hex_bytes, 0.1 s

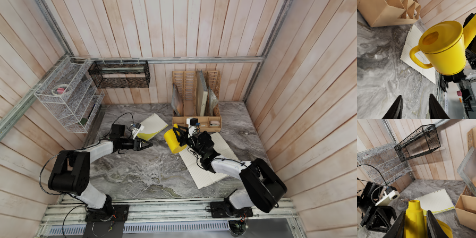R -15 645 469, -70 -2 71, 64 41 65, 30. L -170 756 438, 93 34 14, 37 -78 -51, 38. Camera 879, -1 77 64, 100 1 0

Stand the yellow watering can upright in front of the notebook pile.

7D37E17EF844809808FFF80780D8037CB80C7CD94B
